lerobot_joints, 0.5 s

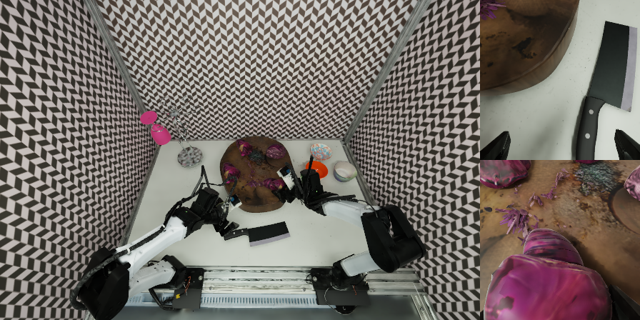R joints 20 86 38 11 -20 -15, 352 -115 102, 57 57 -59, 70 -71 -1, 83. L joints -35 62 32 -21 17 21, 210 103 104, 31 -58 -75, -87 -48 1, 93. Camera -112 46 882, 62 2 -78, 1 -100 -2
{"right_j1.pos": 20.1, "right_j2.pos": 86.1, "right_j3.pos": 37.5, "right_j4.pos": 11.2, "right_j5.pos": -20.0, "right_j6.pos": -14.5, "right_grip.pos": 88, "left_j1.pos": -34.7, "left_j2.pos": 62.3, "left_j3.pos": 32.4, "left_j4.pos": -21.4, "left_j5.pos": 17.4, "left_j6.pos": 21.5, "left_grip.pos": 99}

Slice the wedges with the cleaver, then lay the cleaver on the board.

{"right_j1.pos": 20.1, "right_j2.pos": 86.1, "right_j3.pos": 37.5, "right_j4.pos": 11.2, "right_j5.pos": -20.0, "right_j6.pos": -14.5, "right_grip.pos": 77, "left_j1.pos": -33.8, "left_j2.pos": 59.8, "left_j3.pos": 26.7, "left_j4.pos": -18.1, "left_j5.pos": 28.0, "left_j6.pos": 31.2, "left_grip.pos": 100}
